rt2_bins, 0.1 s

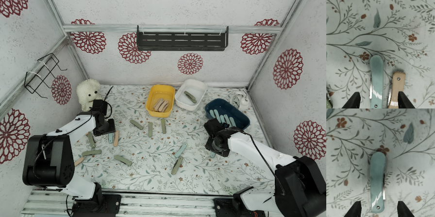R 248 -244 55, 28 -18 -94, -46 -89 3, 46. L 338 325 61, 35 8 -93, 28 -96 2, 46. Camera -102 6 792, 63 3 -77, 3 -100 -1

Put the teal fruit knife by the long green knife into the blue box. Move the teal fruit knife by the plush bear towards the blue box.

0 128 128 128 128 128 128 132 128 128 128 128 128 128 132
